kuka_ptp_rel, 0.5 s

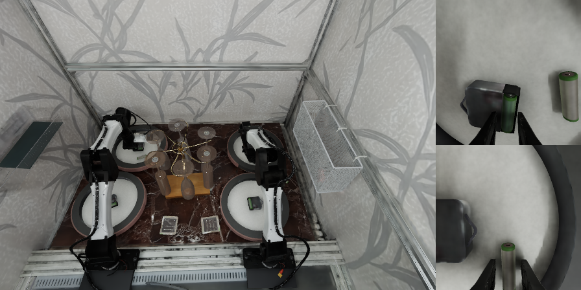R joints 7 134 108 -61 17 78, 464 -302 29, 8 -29 -95, -95 -32 2, 28. L joints 5 150 141 -72 4 85, 538 336 43, 17 -5 -98, -98 -16 -16, 24. Camera -139 -90 904, 63 -2 -78, -1 -100 1

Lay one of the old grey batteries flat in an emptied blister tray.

R: PTP_REL {A1 -0.02, A2 -0.11, A3 -0.08, A4 0.32, A5 0.29, A6 -0.18}
R: GRIP(0.0)
L: PTP_REL {A1 0.09, A2 -0.27, A3 -0.47, A4 0.19, A5 0.00, A6 0.10}
L: GRIP(24.0)
